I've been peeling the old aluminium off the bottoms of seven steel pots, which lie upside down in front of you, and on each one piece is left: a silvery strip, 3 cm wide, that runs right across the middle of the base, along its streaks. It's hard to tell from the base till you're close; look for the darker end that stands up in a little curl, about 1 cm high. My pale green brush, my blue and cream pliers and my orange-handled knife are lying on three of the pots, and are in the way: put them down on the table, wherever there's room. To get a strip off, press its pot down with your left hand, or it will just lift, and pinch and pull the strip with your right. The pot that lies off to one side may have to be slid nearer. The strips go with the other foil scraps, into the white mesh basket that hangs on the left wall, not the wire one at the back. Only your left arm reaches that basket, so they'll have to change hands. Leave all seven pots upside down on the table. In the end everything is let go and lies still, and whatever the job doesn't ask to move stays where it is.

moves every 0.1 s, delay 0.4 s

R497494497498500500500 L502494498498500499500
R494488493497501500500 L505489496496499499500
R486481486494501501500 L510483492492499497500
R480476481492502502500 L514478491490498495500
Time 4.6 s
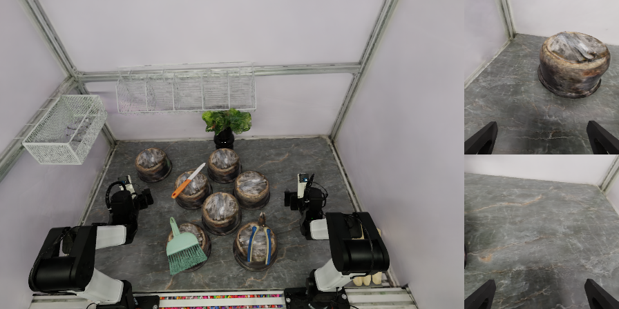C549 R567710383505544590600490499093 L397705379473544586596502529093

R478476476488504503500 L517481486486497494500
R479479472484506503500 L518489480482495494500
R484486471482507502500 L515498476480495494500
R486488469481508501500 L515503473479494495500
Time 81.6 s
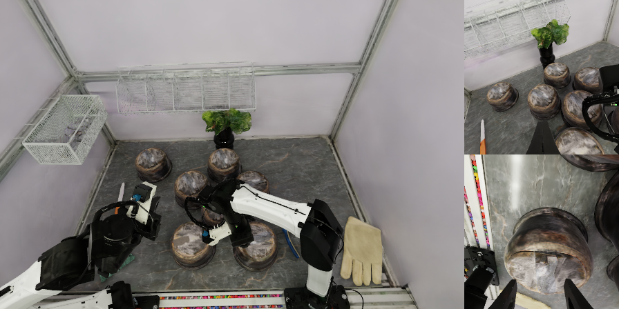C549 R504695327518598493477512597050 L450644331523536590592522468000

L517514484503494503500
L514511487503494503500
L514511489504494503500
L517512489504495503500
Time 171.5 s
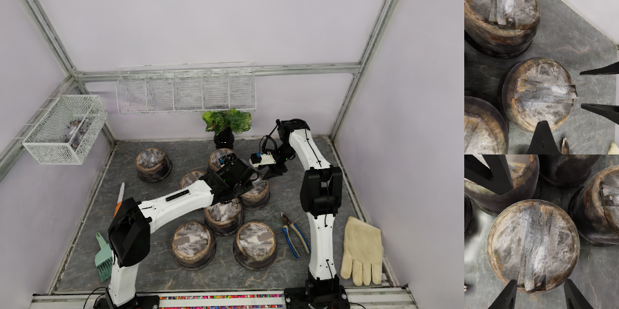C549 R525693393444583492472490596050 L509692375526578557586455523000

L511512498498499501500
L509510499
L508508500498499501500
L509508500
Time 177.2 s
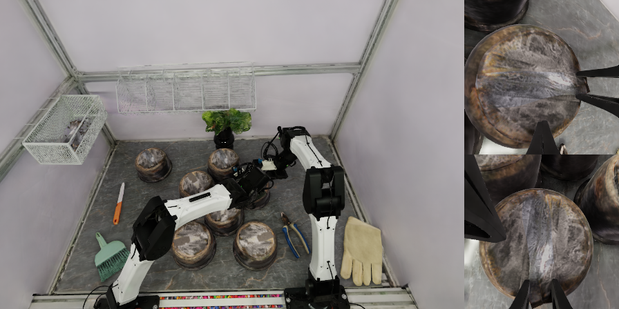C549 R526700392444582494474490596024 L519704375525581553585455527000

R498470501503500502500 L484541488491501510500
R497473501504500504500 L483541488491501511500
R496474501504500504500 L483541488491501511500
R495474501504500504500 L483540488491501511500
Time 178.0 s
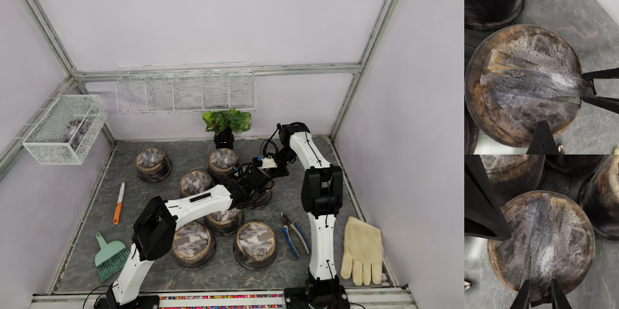C549 R528697391448585490473494596023 L520703375527580554585454526000

R496485502504500504500 L481541486490501512500
R497491501503500503500 L480543485490501513500
R498492501503500503500 L480543485489501513500
R498493501503500502500 L480543485489501513500
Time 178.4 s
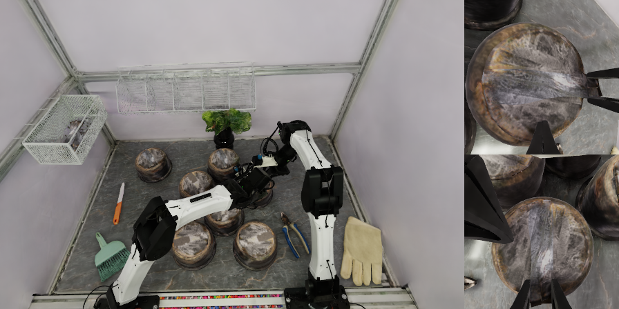C549 R527694391447584491473493596023 L521703376528579555584452526000

R499493501503500502504 L479543485489501513500
R499494501 L480543485489501513500
R499496501 L480544484489501513500
L478546483488502514500
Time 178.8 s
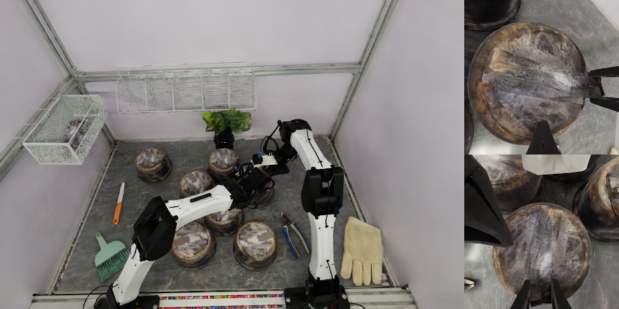C549 R527693391446584491473493596023 L521703376528579555584452526000

L477548482488502514500
R500497500 L477548482488502514500
R500494500 L477548482488502515500
R500491500 L477548482488502515500
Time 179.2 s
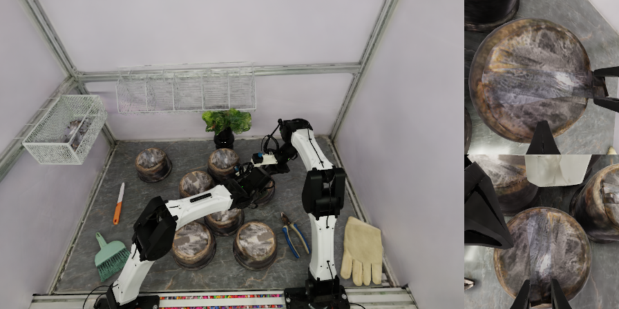C549 R527691392445583493473490596023 L522702376529578555584451526000

R500491501 L477548482488502515500
R500488501 L477548482488502515500
R500488501 L476549481487502515500
R501488501 L476549481487502515500
R502492500 L476549481487502515500
R505508495494500495500 L477542483489501514500
R506525492489500492500 L490511495497500505500
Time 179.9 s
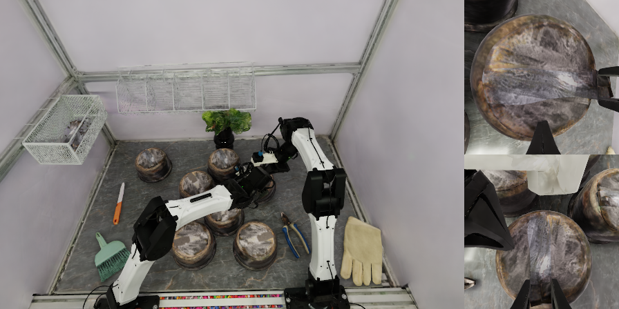C549 R526688392444582494473489596022 L522702376529578556583451525000

R506532493487500492500 L495496503
R506533493487500492500 L495496503
R506533493488500492500 L496496503
R506534494488500491500 L496496503
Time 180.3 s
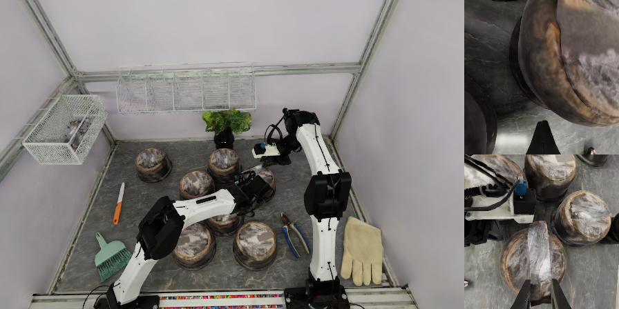C549 R525677394438579503475477594022 L517716370520587545589465528000

R506533495488500492500 L496496503
R507532497489500492500 L496496503
R506527499492500493500 L496496503
R505515501497500495500 L496496503
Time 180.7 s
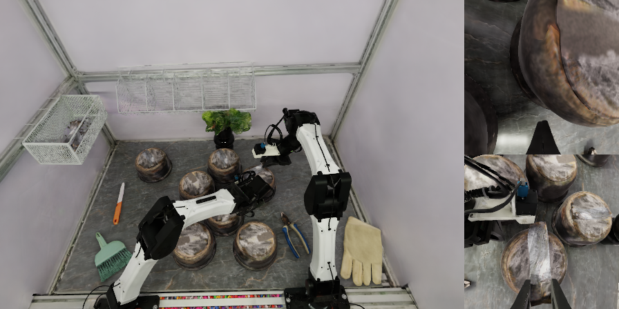C549 R525677393439579502475479595022 L517716370519587545590465528000

R502503501 L496496503
L496496503
R499498500 L496496503
R499497500 L496496503
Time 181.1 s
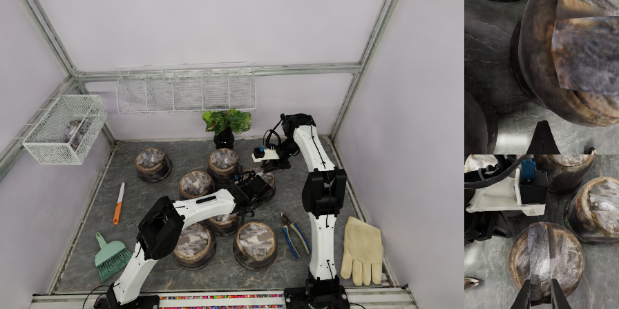C549 R527685392443582494474490596022 L517716370519587545590465528000

R498497500 L496496503
R498497500 L496496503
R498498500 L496496503
R499498500 L496496503
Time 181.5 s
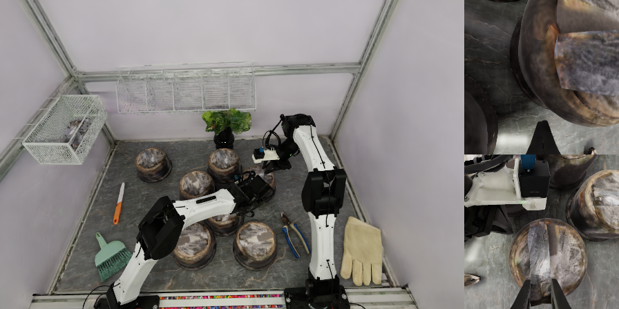C549 R527686392445583493474490596022 L517716370519587545590465528000

R499498500 L496496503
R499496500 L496496503
R499496500 L496496503
R500496500 L496496503
R500496500 L496496503
R499497500 L496496503
R499498500 L496496503
L496496503
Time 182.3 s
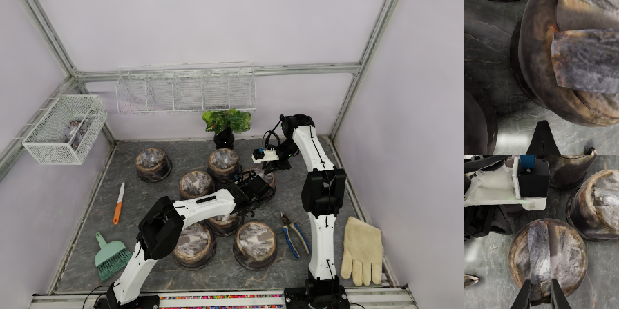C549 R527687392445583494474490596022 L517716370519587545590465528000

L496496503
L496496503
L496496503
R499494500 L496496503
R499491500 L496496503
R499488500 L496496503
R500493498 L496496503
R500496497497500500500 L496496503
R500498497496500500500 L496496503
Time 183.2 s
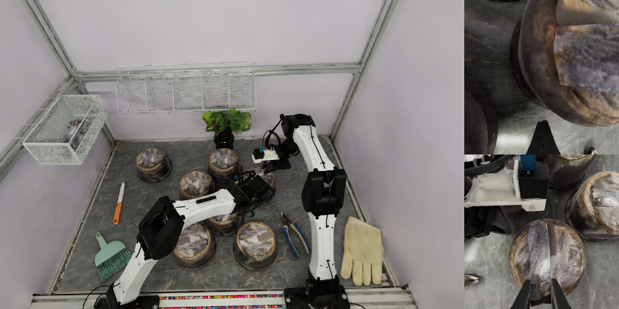C549 R527685393444583495474488596022 L517716370519587545590465528000

R500495498496500500500 L496496503
R500498496495500499500 L496496503
R501501494493500499500 L496496503
R501502494493500499500 L496496503
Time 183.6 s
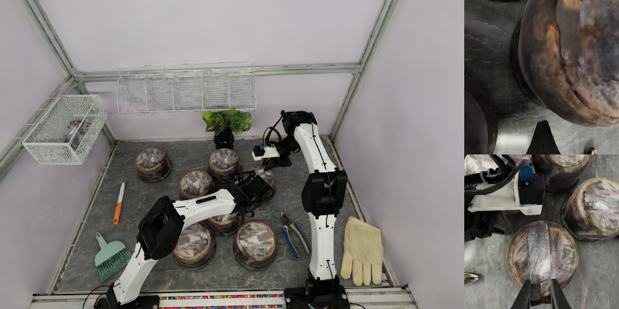C549 R527680393444583498474485595022 L517716370519587545590465528000

R501502495494500499500 L496496503
R502502495494500499500 L496496503
R502502495494500499500 L496496503
R502504494493499499500 L496496503
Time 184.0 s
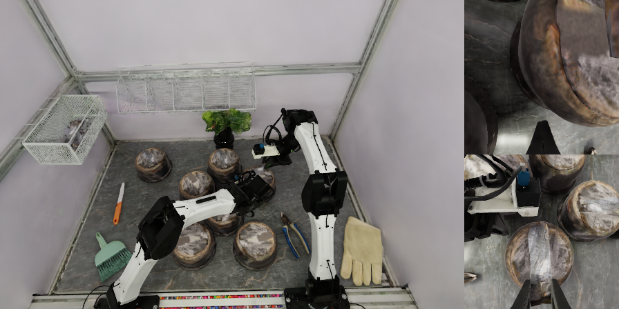C549 R527680393444583498474484595022 L517716370519587545590465528000

R502505493493499499500 L495496503
R502505493493499499500 L495496503
R502505493493499499500 L496496503
R502504493493499499500 L496496503
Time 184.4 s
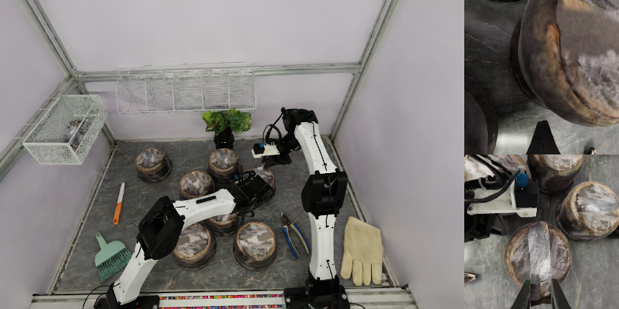C549 R527679394444583500475484595022 L517716370519587545590465528000

R502504493493499499500 L496496503
R502504493493499499500 L496496503
R502503493493499499500 L496496503
R502502493494499499500 L496496503
R502500492494499499500 L496496503
R502500492494499499500 L496496503
R502500492494499499500 L496496503
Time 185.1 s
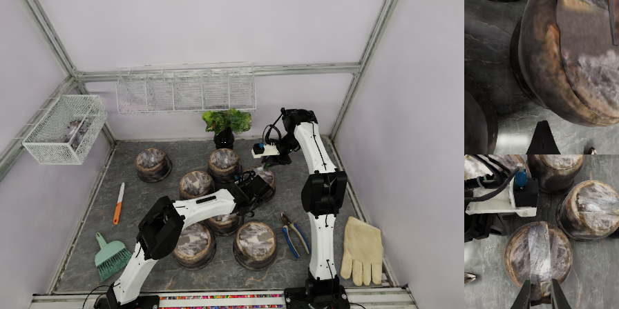C549 R526680394444583499475485596022 L517716370519587545590465528000

R502500492494499499500 L496496503
R502500492494499499500 L496496503
R501500492494499499500 L496496503
R501500492494499499500 L496496503
R501500492494499499500 L496496503
R501500492494499499500 L496496503
R501500492494499499500 L496496503
R501500492494499499500 L496496503
R505500495502500501490 L498482500503499497490
R508500498507500503490 L500468498506500493500
R499492494508500506490 L500458498507500491500
R488475501515501510490 L502449499509500490500
R478464509519501512490 L504437500509499490500
R473465513520501513490 L504424500509499491500
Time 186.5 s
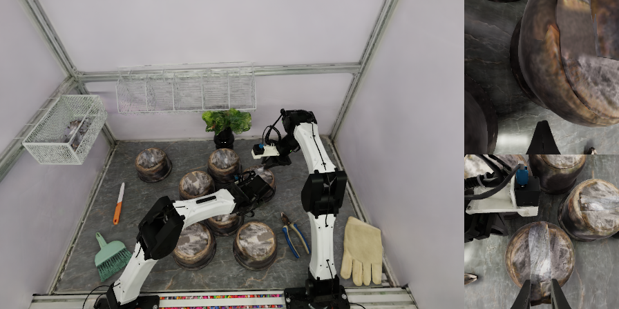C549 R527682392444583495475489596022 L517716370520587545590465528000

R477474520520500511490 L505428503509498490500
R478479521519501510490 L507423505510498489500
R476477520520502511490 L505425498517502487500
R471471516520502513490 L502424490523507485500
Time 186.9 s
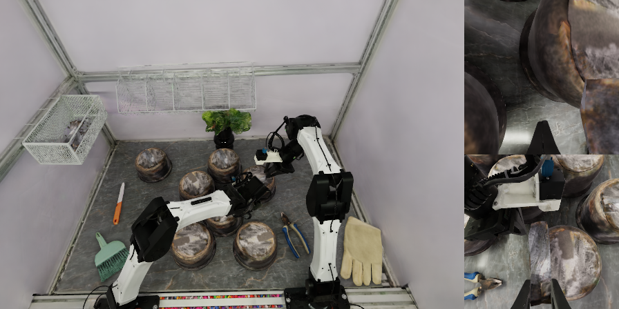C549 R527679383440580491478495597022 L513712366519588543590467528000

R466465514521502515490 L499425483528510484500
R464462514521502516490 L504424485532512482500
R464463513520503516490 L506424492534513480540
R464464513520503517490 L504426495535513479540
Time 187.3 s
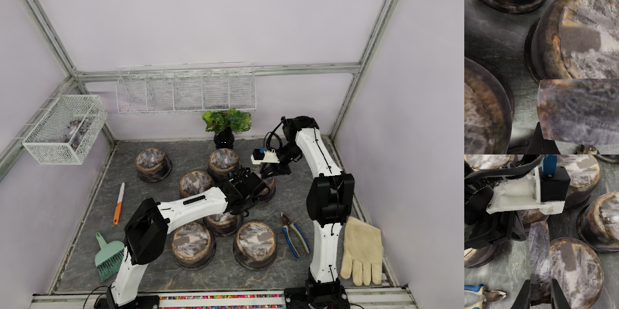C549 R522678380436576489480497598022 L510705363520587545591467524000

R465464512520503517490 L500424498535513478540
R473468517520503515490 L506427505529509479537
R473466516521503515490 L506424505529509479529
R472466513520503516490 L501423504530510478511
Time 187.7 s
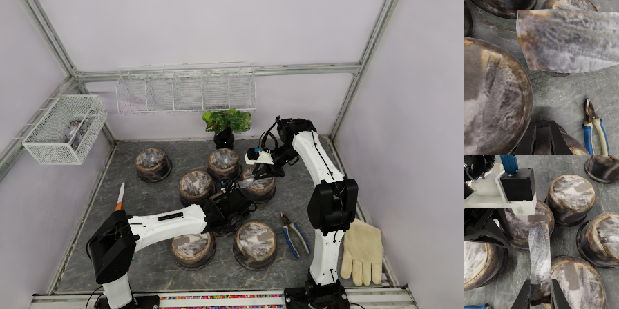C549 R514672375430571491483496599022 L504699353531578555592461503039

R469464507520502517490 L490426499531513479500
R468460504519500519490 L487422497532514478500
R475463511520499517490 L497423503528510479500
R476464509518498517490 L497423502528511479500
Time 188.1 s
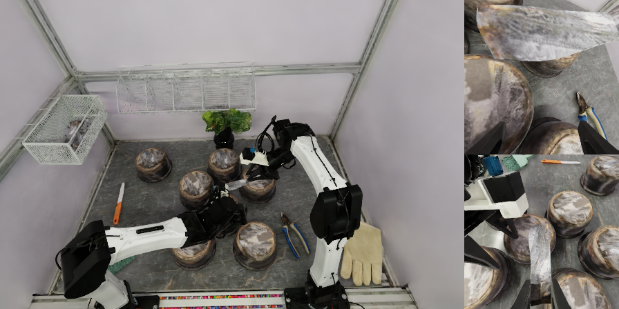C549 R509668371425566493488496599022 L500694350542565563589457484075

R477466504517497517490 L494424499529513479500
R475465496515496518490 L483426495531515479500
R478465500517496516490 L490428497527511480500
R479463499517497517490 L492424495529512480500
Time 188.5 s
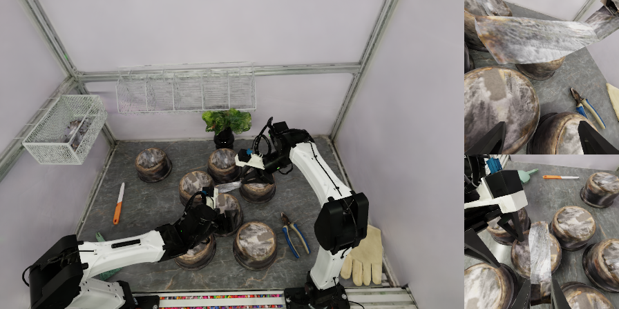C549 R504664366420560494489497599022 L494688347554552566583456466075

R479464496517496518490 L491424492530514480500
R478464490516496519490 L480425489532515480500
R480466497517496517490 L487428491528512481500
R480465497517496518490 L488426488530514482500
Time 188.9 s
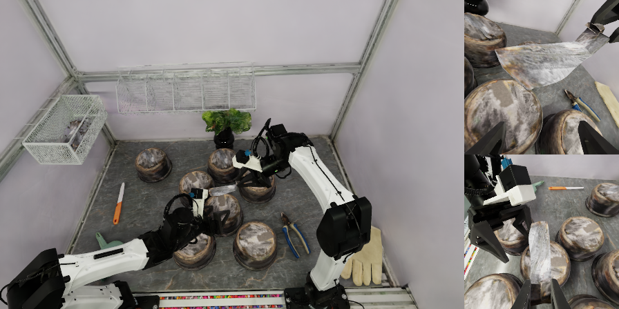C549 R501660361417555490488500599022 L487683345564539566576458451075

R480465495516496519490 L486427485532516482500
R478465489515495519490 L477428483534517482500
R477461485515495520490 L475425478536518482500
R481463495517496519490 L487430478532516484500
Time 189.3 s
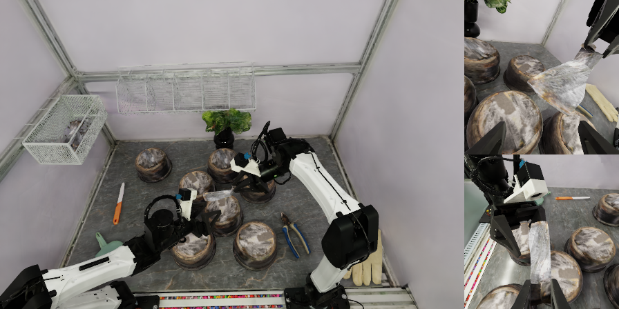C549 R498658354414549486486504599022 L481679344572527564569461439075

R482464494517497519490 L486431475533517485500
R481464493516496520490 L483433473535518486500
R479463486515495521490 L473433472537517486500
R482463493517496520490 L472432468540519486500
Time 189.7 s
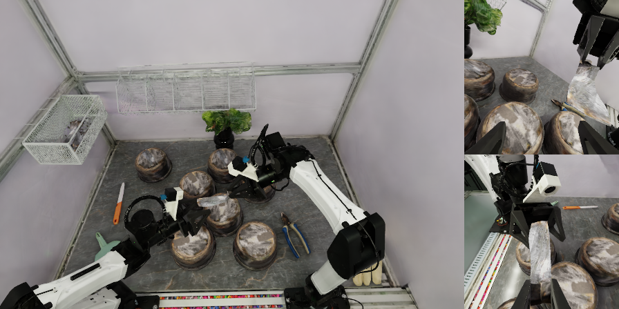C549 R494654345411542481483508598022 L472671343581510558557467425075

R486466502518498518490 L474433463541521487500
R489469509519498516490 L494438467535518490500
R490473510520498514490 L511443468530513493500
R491474509520498514490 L520444471527509495500
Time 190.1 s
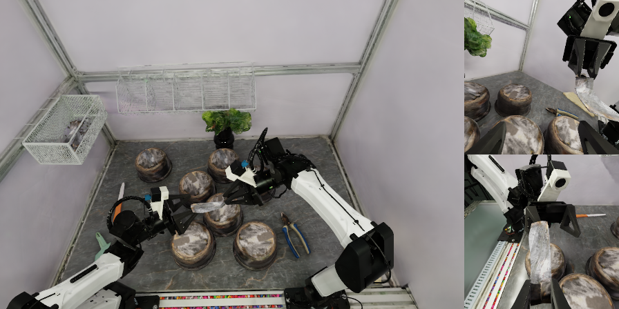C549 R491652339409535478481511598022 L465664342587493548546476414075

R491475509520498514490 L513448479524505495500
R492476509520498513490 L508454490520500495500
R492478510519499511490 L507459494517498494500
R492481512517499510490 L508460495516498494500
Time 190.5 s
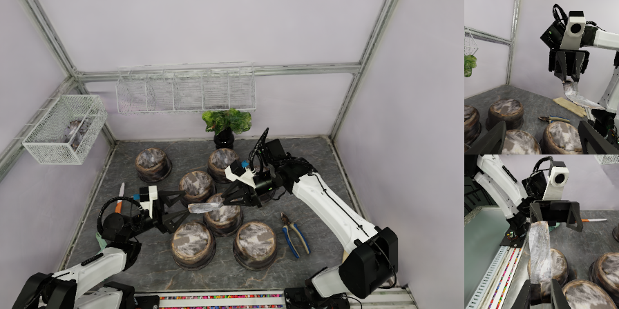C549 R491650339408533479481511598022 L466659338593484533531485406075

R493485513515500508490 L506460496515497494500
R494488512513500507490 L503462497515497494500
R495490511511501505490 L502462497515497494500
R496492510510501504490 L503461496515497493500
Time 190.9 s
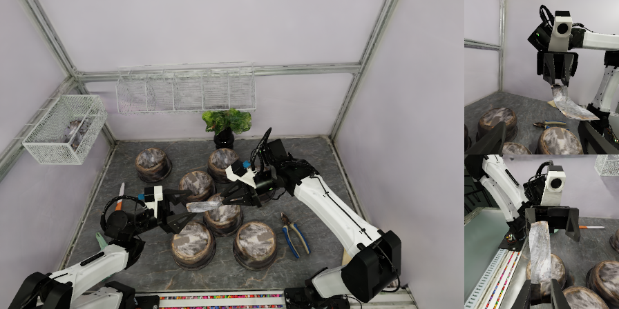C549 R490647338407529479479504598022 L471656337594483530528490405075

R497494508508501503490 L503460496514498493500
R498496506506501502490 L502460495514498493500
R498497504504500501490 L499460495514498493500
R499499503 L498461494515498493500
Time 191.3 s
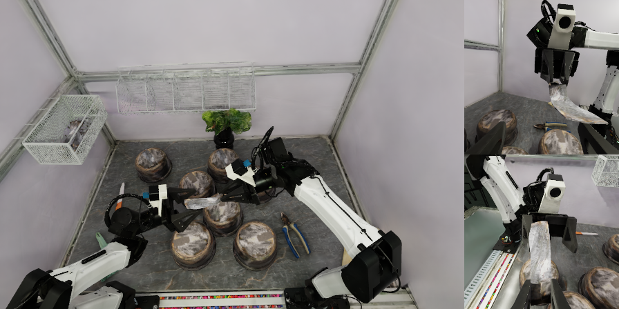C549 R489645340406527480479497598022 L473655338594484530529490405075

R500500502 L497462493515498493500
L497462492515498493500
L496461492515498492500
L496461492515498492500
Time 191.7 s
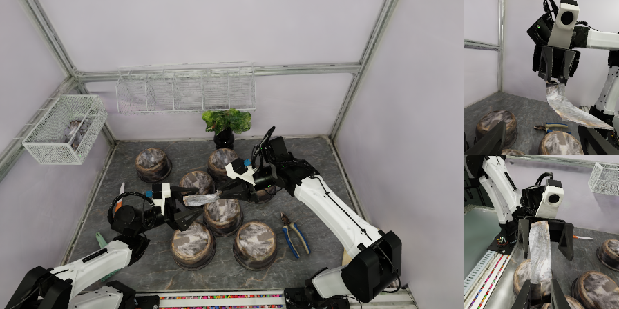C549 R489644341405525481479493598022 L474655339594484531529490405075

R500502501 L496463492514499493500
R500503501 L496470491512499494500
R500504501 L497481493508500496500
R500503501 L498493497504500498500
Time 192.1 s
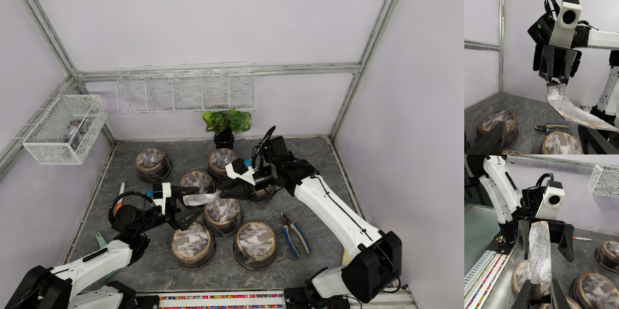C549 R489643341405525482479490597022 L475653339593482531530492405075

hold
hold
L500503502
L501504502
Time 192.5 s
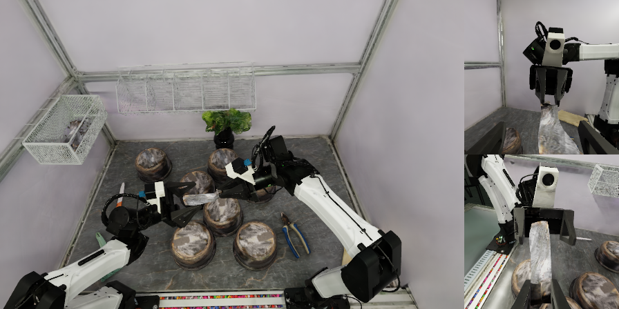C549 R489643341405526481479492597022 L474645337592474529531501405075

L501504501
L501504501
L501503501
L501503501
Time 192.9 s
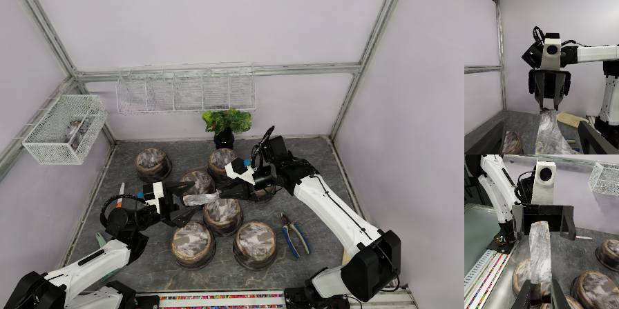C549 R489644341405526482479492597022 L474644337592473529531502405075

L501503501
L500502500
hold
hold
hold
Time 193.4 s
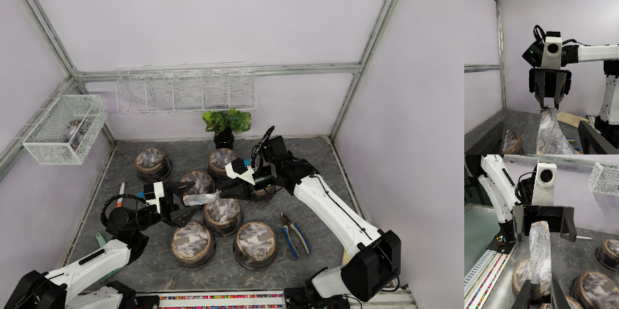C549 R489644341405526482479492597022 L474645337592474529531501405075

hold
hold
hold
L500500496
L501500493
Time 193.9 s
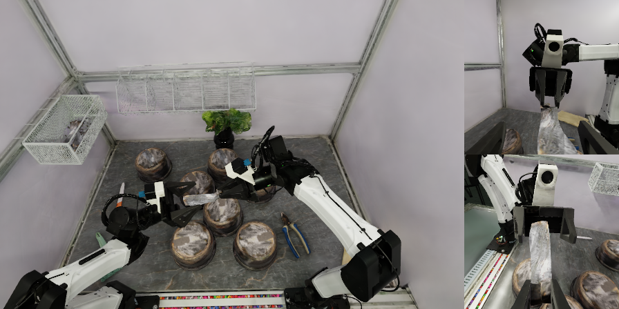C549 R489644341405526482479492597022 L474645337592475530531500405075

L501501491
L501502492
L501505497499499500460
L500507501498498501460
L500507502498498501460
L500507502498498501464
L499506501499498500469
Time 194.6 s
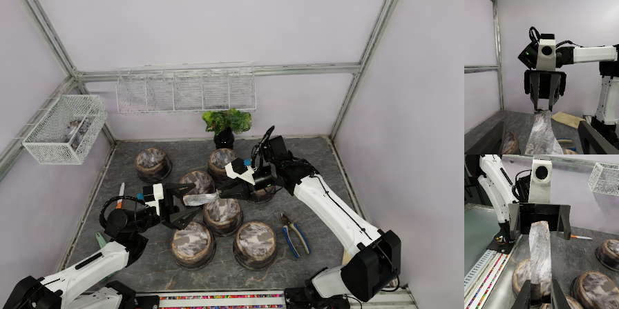C549 R489644341405526482479492597022 L474644334592473527529502404066

L499505501499498500469
L499504501499498500469
L499502501
hold
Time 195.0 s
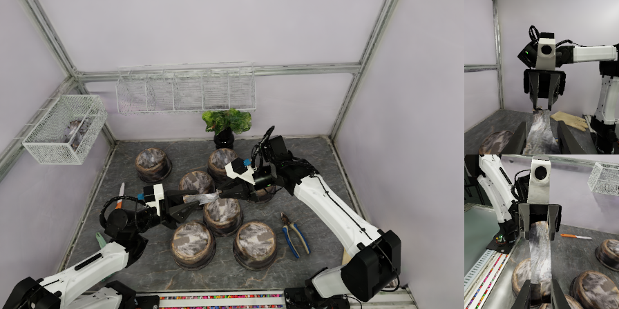C549 R489644341405526482479492597022 L474644334592474528529501404032

hold
hold
R500499499500500501529
R500500500500500501529
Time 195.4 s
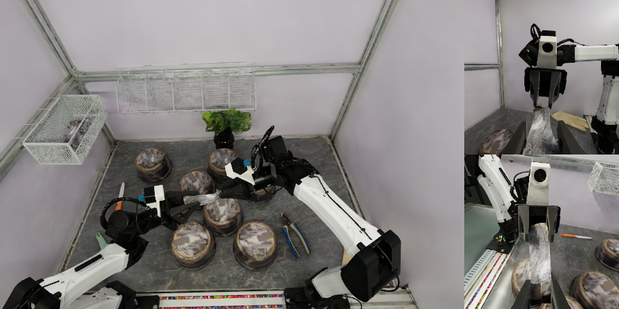C549 R489644341405526482479492597022 L474645334592474529530500405032

R500500500500500501520
L500497500
L500496499
R500501498 L500496499
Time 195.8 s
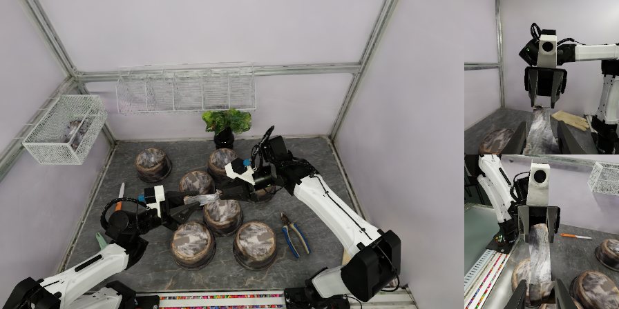C549 R489644341405526482479491597049 L474646334592475530531500405032

R501502498 L500496499
R501502499 L487497500
L475497501
R506504506499503498500 L465492507500497500490
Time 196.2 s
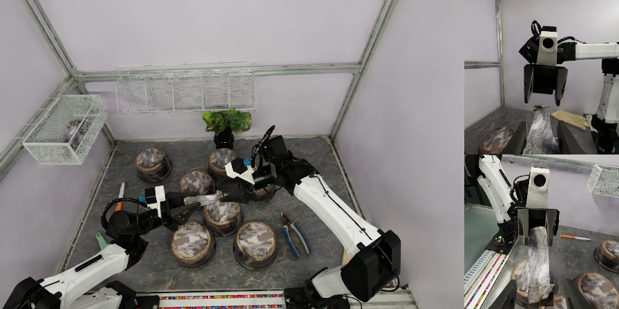C549 R488643341405525482479491597050 L474646334592475530531500405032

R511509514499505496500 L465488509499495501490
R515514521498507494500 L467484510497494502490
R512513517498506494500 L479487507497496502490
R511515519498506493500 L479486511495495503490
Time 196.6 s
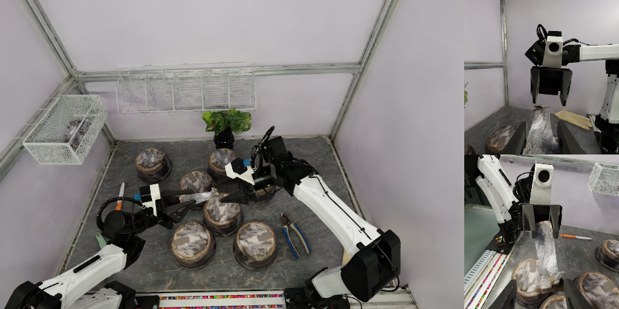C549 R488644341405525482479492597050 L468645338590475535536499407032

R511517522498507493500 L476487515494494503490
R514519527499508492500 L468485521493490503490
R511516522499507493500 L478488515494494502490
R511516522499506492500 L479489514494495502490
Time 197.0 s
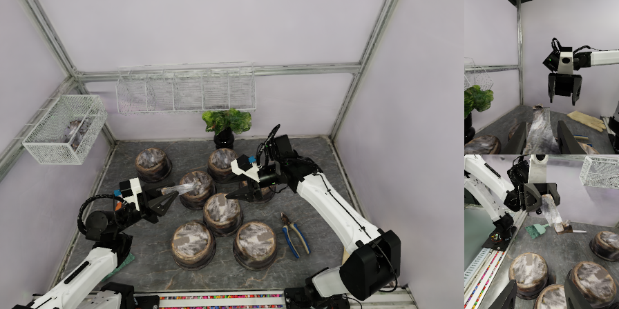C549 R493646346405528487485495599050 L458641341587475543544500410032

R513516523499507492500 L476489516493494502490
R515518527499508491500 L468484520494490502490
R513517522498506492500 L477488515495493502490
R512518521498506492500 L478489515494494502490
